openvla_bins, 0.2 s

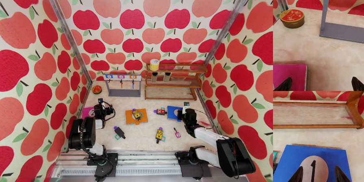R 370 160 908, 11 -34 93, 99 3 -10, 52. L -265 136 957, -5 -35 94, 99 -14 -1, 95. Camera 889, 0 -64 -77

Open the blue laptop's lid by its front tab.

120 146 118 115 125 134 137 128 128 128 128 128 128 255
